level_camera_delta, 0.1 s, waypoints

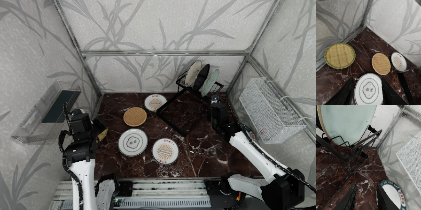R 343 628 488, 33 41 85, 92 -35 -18, 35. L -306 583 364, -21 56 80, 79 -39 48, 47. Camera 883, 0 77 64, 100 0 0

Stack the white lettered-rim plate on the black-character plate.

R522524477485497485501 L500500500500501500499
